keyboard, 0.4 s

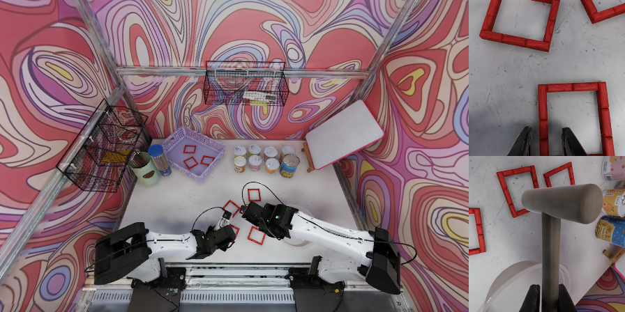R 147 751 306, 13 81 57, 28 -58 76, 12. L -41 879 273, 26 81 53, 89 0 -45, 27. Camera 896, 0 78 63, 100 -1 0

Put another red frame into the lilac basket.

R> x12
